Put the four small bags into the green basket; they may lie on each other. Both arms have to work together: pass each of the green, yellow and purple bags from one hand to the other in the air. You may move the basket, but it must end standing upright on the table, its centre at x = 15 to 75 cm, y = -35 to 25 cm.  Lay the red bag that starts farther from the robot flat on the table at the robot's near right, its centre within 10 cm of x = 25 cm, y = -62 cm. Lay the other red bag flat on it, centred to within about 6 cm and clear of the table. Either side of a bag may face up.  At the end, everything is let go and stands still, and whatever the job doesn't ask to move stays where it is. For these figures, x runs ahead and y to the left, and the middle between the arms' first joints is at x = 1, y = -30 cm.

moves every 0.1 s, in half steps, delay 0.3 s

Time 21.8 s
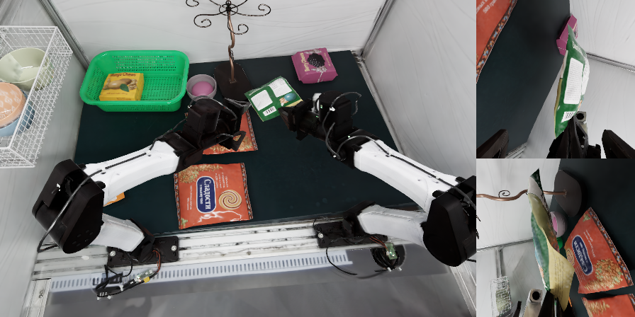C562 R531661374440540569525592469005 L506661366564542565514411544091

R500504500 L531516520506494478500
R500504500 L538506529508494476500
R500504500 L541496537510494475500
R500504500 L548490552509494481500
R500504500 L558482564509496485500
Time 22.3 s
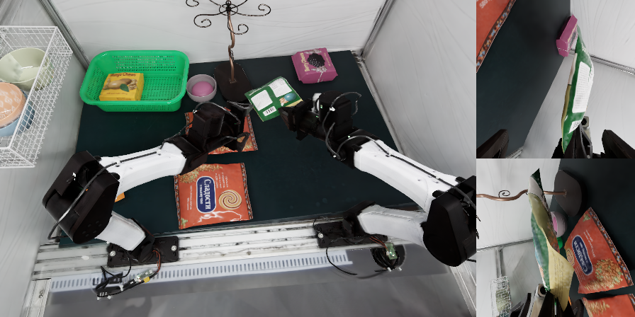C562 R531661374440540569525592469005 L509666369565538566509410543091

R500504500 L559470566509498487460
R500504500 L556466562509500487460
R500504500 L536474537507500490460
L521490518500500494460
R496498498 L510496505498502498460
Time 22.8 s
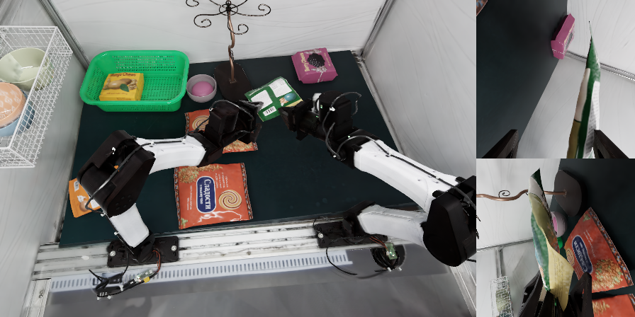C562 R531661374440540569525592469005 L518669379565532569502409541062

R496496500 L508504501496502500476
R494496498504494496496 L508506499494502500482
R494496498504494496496 L508508499494502500482
R494498498504494496496 L506508498494502500482
R494498498504494496496 L506508498
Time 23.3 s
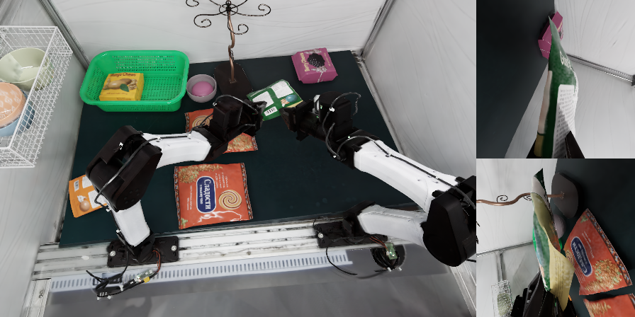C562 R532662374441541570523591466005 L521666382565527571498407537018

R492496497504494496526 L504508498
R492496497502494496526 L504508496
R492492497500498500518 L502506496498502502484
R502492506496506504500 L502494496504502500485
R519492491494508506500 L486486495506498502485
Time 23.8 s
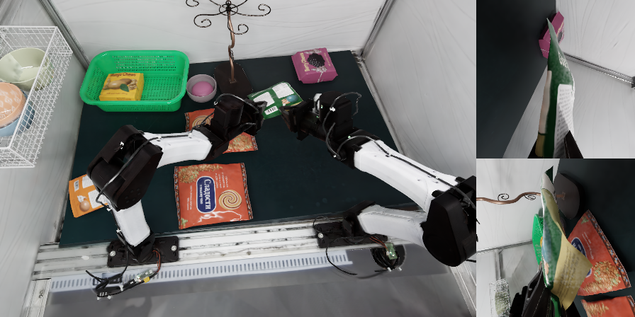C562 R531662374440540569527592470020 L521667383565529570498408540016

R534494476491510507500 L468482494506492504490
R551496458491512507500 L426476503505482508490
R566502449491514507500 L385472514503470512490
R581512456488516501500 L345472533505460516490
R591530464480514497500 L320464555507450517490
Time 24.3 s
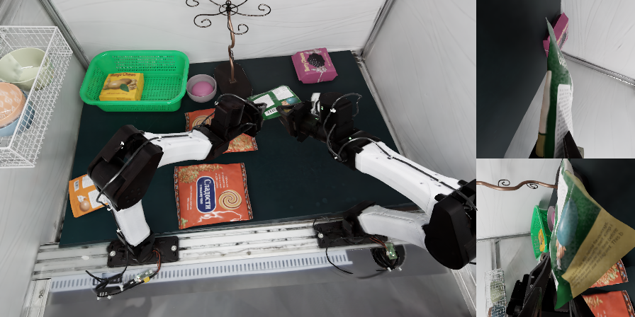C562 R530660370436539567530592475029 L521668382565530570498409541016

R606544503471510488519 L313456563511448515490
R618550538465506483519 L317454559511450515490
R621544573465502483523 L320460555511454517490
R610538590469494488514 L320466553509456519490
R600542593475490490517 L320468553507456519490
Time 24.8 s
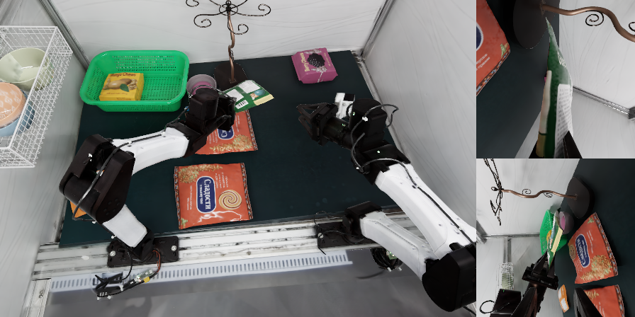C562 R546653366438533571530594482043 L494666389544538581497410544015

R596542595481490491511 L324464554507458519490
R591544601486492493516 L326452556509458519490
R593550607486496493511 L327446558513458519490
R591562609486498495514 L327458558509458519490
R591568609486500495510 L326476556505460520490
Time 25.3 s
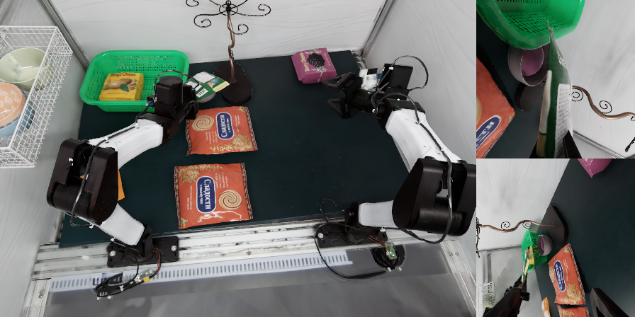C562 R568658391441546566542588476073 L461667399517545588495412546015

R589576609486502497507 L324486554501460520490
R587584608486502497500 L322484552500458522490
R583592608486502499500 L322482550500458522490
R581600606486504501500 L324482546500458522490
R575610598486504503500 L335486538501460520490
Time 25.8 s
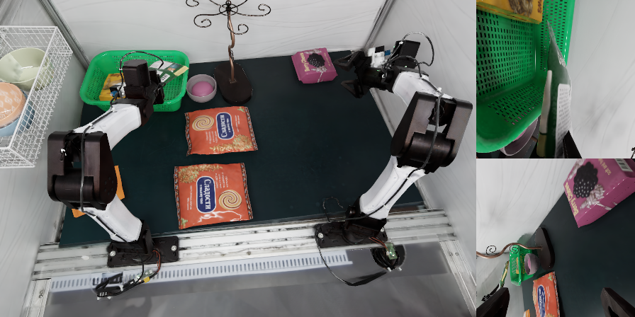C562 R585667418440548564551585485091 L429665411491547588492412546015

R570616591484504505500 L347490531501462520490
R557610570481506507500 L380492522501468518490
R544604551479508507500 L405490515503474516490
R533588522475510508500 L435482507505482512490
R525574510475510510500 L454472503507486511490
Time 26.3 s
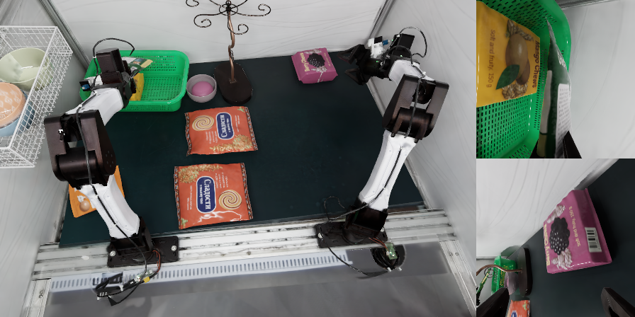C562 R597682445439546565558582496091 L400668420468549581489413548015

R520558495473512510500 L464466499507488509490
R519548487471512512500 L466464500509490509490
R517542483471514512500 L468466500509490509490
R517542483471514514500 L468468498509490509490
R517544481471514514500 L472470500509492509490
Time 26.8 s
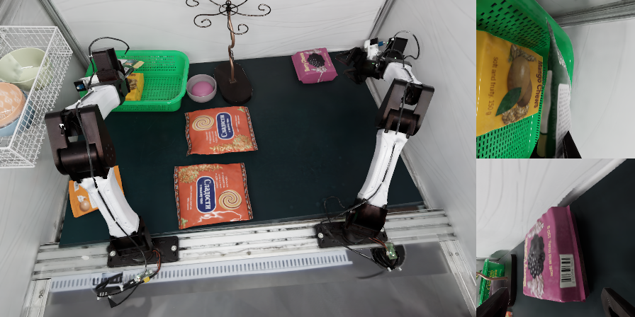C562 R600691453439545565560580500091 L394671422462550578488414550015

R517546481471514514500 L478470500510494507490
R515544483471514512500 L490474503508498505490
R515538485475512510500 L498480504506500502490
R513526489481510507500 L502484502
R508510495490506503500 L502488500
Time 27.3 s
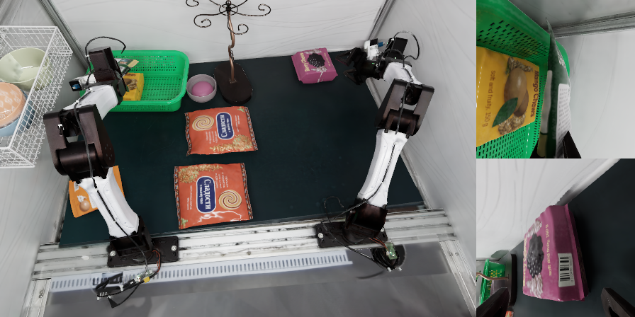C562 R600693452438546564558581498091 L390669422457548577489413548014

R502498500 L502492500
R500494504 L502494498
R500492504 L502494498
R498492504 L502494498
R498496502 L504494498
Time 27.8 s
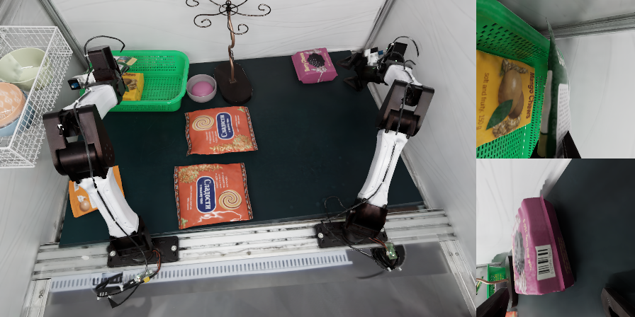C562 R602698450439550561554583485091 L389668422457546578490412546014

R498496502 L502494498
R498496502 L502494498
R498496502 L502496500
R498496502
hold
hold
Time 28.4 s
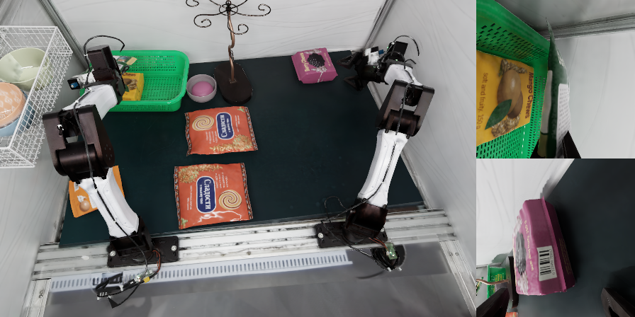C562 R602697450440550562554583486091 L389667422457545578490412546014

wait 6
R489504513 L496524506494500504490
R476512526 L489546511485500507490
R465520540 L489566513481502509490
R451536543 L489588515475502510490
R443540534492500503500 L491598507473500510490
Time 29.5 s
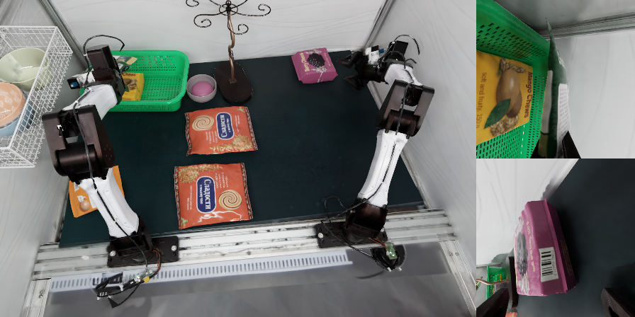C562 R602696451440550563555582488091 L389666422457545578491412546014

R446536524490502505500 L492590505475498510490
R449524514492504503500 L492564501481496509490
R451516511494506504500 L494544500486496505490
R449516506494506504500 L494532500490496503522
R446514502492504503500 L494532500490496503522
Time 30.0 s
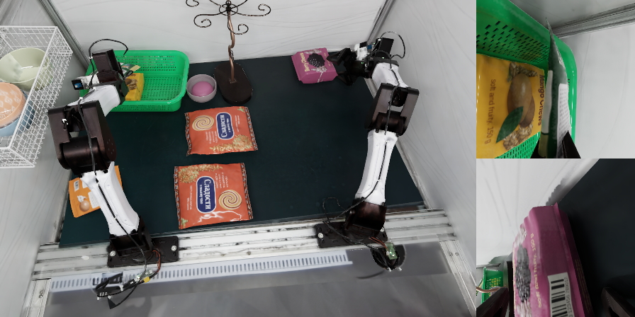C562 R593699458439549562556582490091 L389675424457550575496415553014

R456522495488504503490 L496534500490496503518
R467532490488504503490 L496534502488496503500
R479536486488504503475 L505524484488496501500
R487536487488504503481 L514514469488496501500
R485532487488502505468 L528506450486498501500
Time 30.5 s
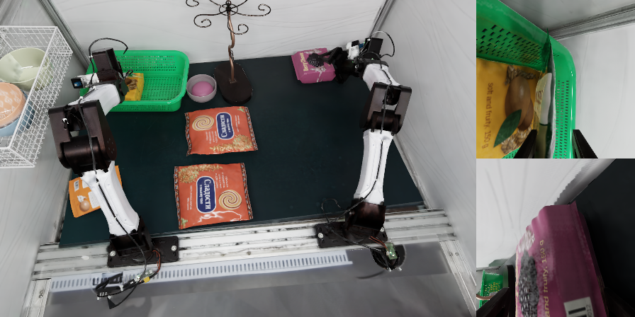C562 R587700461440548564556582492085 L388674425455549575497415553034

R485528487490500505476 L537488434488498501500
R483524489490500505460 L555474432490504499500
R485522489490500503460 L567476433490508497500
R485516489490500503460 L602496423486518493517
R485510489490500503460 L628520415483526489517
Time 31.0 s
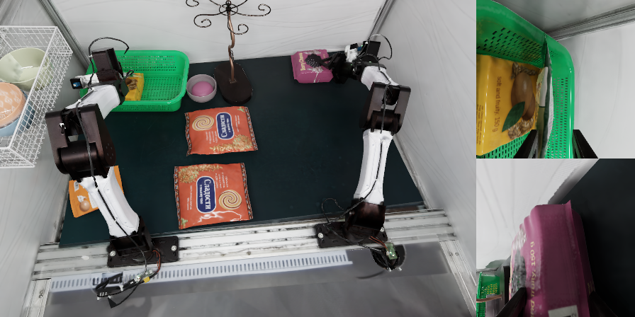C562 R587702461441549564556582490056 L391669420456549575498416554035

R485484483492498503490 L651538408481532487519
R484458477492496505490 L659540409481534485511
R468420448492490505490 L657540409483534485515
R451384420494482506490 L653542407483532487510
R422368390499472508490 L649546404483532487514
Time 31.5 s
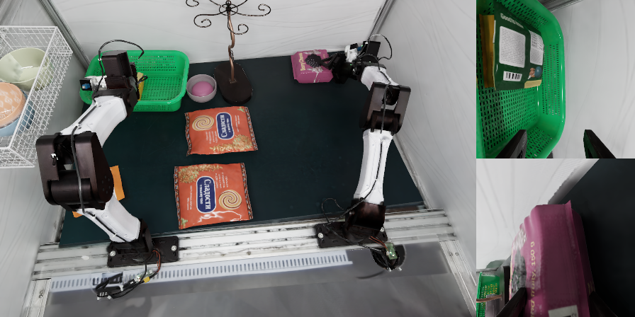C562 R587702461441549564556582490056 L414659406469548582504414552059

R398352383511464509490 L647548404483532489509
R377364375515456511490 L643550402483530489513
R367384372517452511490 L641550402483530491509
R365408368513450511490 L635552399482528493509
R368426360509450511490 L629550401484526495505
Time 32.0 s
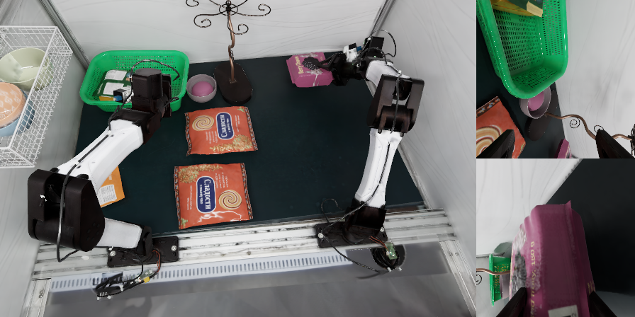C562 R578690445434552555556582489056 L447656390496549587511413549081

R370432360507450509490 L625552401486524497500
R370434358506450506490 L623550404486522497500
R370432356504448504490 L610550416488520497500
R370432354502448502490 L597548427490518499500
R384434359500454502490 L570550453492514501500
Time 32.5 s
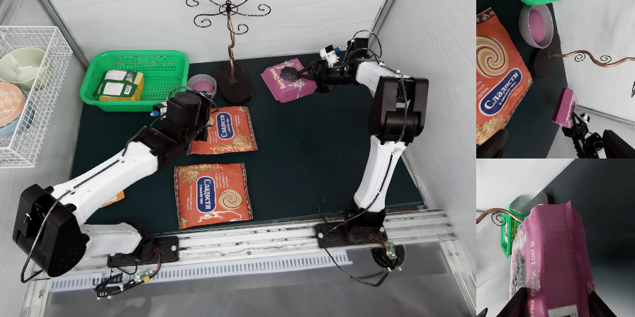C562 R553680421420549535555583508056 L480656371524548584517412545091

R397438366496460502490 L554550476492512501500
R426446390496470504490 L526552494492504505500
R448454412494480504490 L512552497491500507500
R474466438494488504490 L504548496491500507500
R489474457494494506490 L502546494491500507500
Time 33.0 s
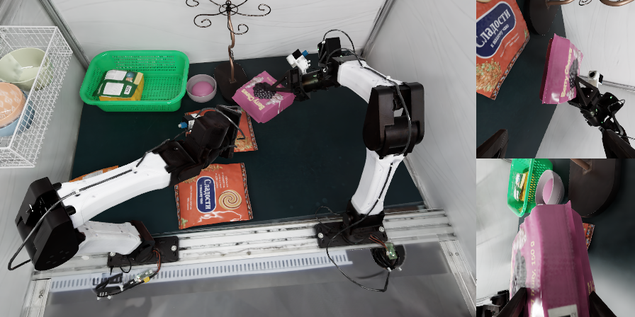C562 R529671399415551512552581526055 L499656359540546579519411542091

R496478470496496506490 L500550494489500509500
R498478472498498506490 L500552494489500509500
R498476474498498506490 L499548492489500509500
R496476474498498506490 L498532494493500508500
R495474482500498506490 L498514496
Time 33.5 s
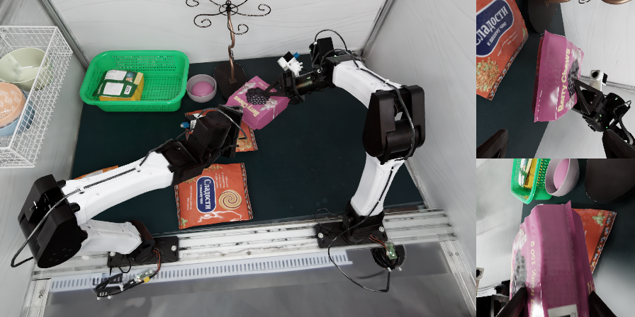C562 R524669393415552506551581528055 L500657360540546579519411542091

R495480486498498506490 L498506498
R495492490496498504490 L496506500
R497502492494498502490 L496506500
R498504496 L496504500
R498504498 L496504500
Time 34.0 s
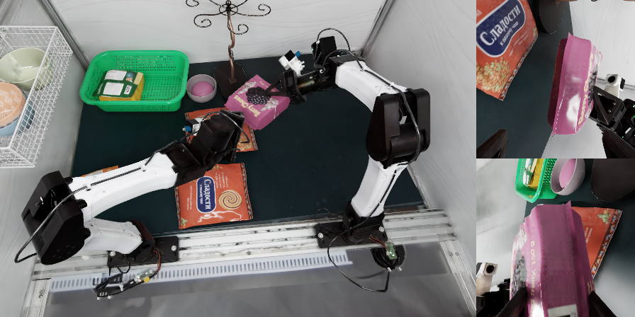C562 R524665391414550507550582529055 L500662359539549578521413545091

R500504502
R500504502
R500504502
R500504504
R500504504
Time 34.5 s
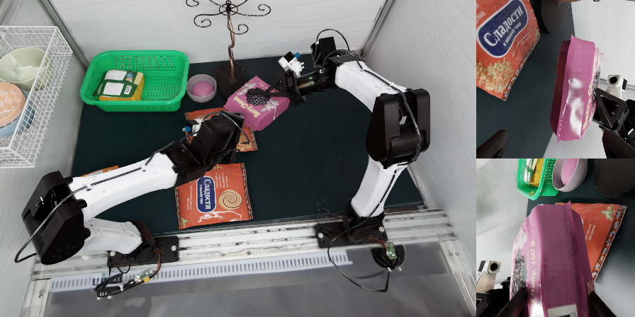C562 R524665389414550505549583527055 L500662358539550577522414545091

R500504504
R500504504
R500504504
R500502504
R500502502 L505498514496506498500
L508498529494512498500
L519500545492518497500
L530490558492524493500
L549486566497522492500
L561488568501518492500
L565488567503514492500
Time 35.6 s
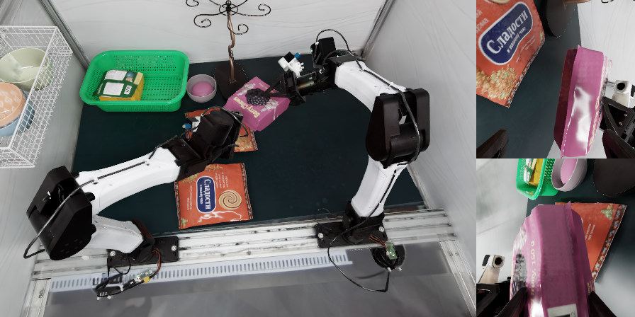C562 R524666390414550505549583527055 L499666363539554574524416549091

L560486564507510492500
L539474547509508491460
L524474528507506492460
R498494500 L511482511502506494460
R500494502 L508490507500506496460
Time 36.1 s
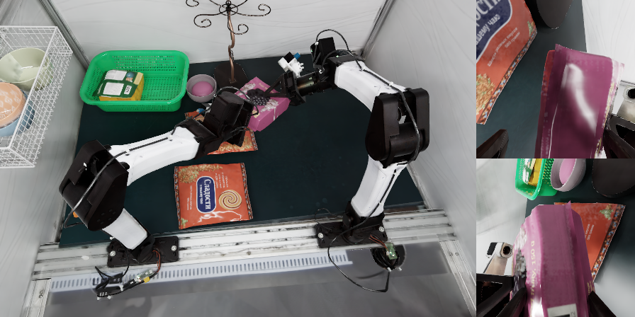C562 R524666390414551505550582527055 L508668375544556570526417550082

R500494502 L508492507500506498460
R500494502 L508492507500506498460
R500494500 L508492507500504498460
R498496500 L506494504
R496498498 L506494502
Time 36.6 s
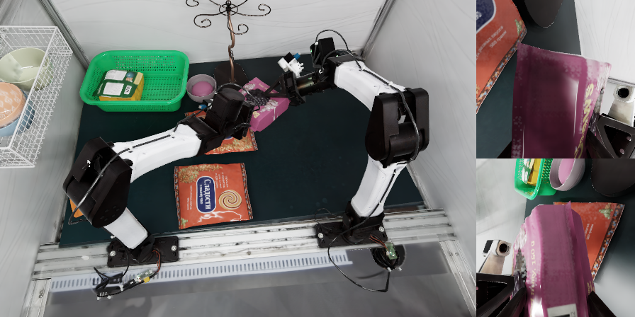C562 R524666390414551505550582526055 L509667377545554571525416548054

R496498496 L504494500
R496498496 L504496500
R494496496504498502526 L504496500
R494496496504498502526 L504496500
R494494494502498502522 L504496500
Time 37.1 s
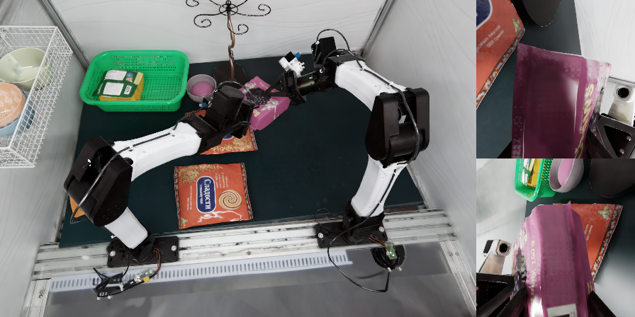C562 R525666390414551505550583525055 L509666378546554570526416548054

R500498496 L502488502
R521500493 L486484497502496498490
R541502493 L470482494500490500490
R565504493 L428474493496480502490
R583506490496504496500 L386468492494470504490
